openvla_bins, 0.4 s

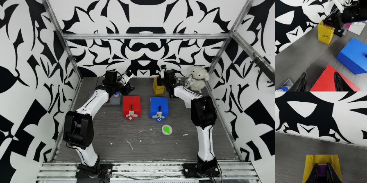R 175 -110 1044, -20 -37 90, 98 -16 15, 14. L -47 -35 891, 64 -9 77, 65 59 -47, 46. Camera 892, 1 -63 -78

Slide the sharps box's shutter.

129 134 123 128 129 128 28 128 128 128 128 128 128 131
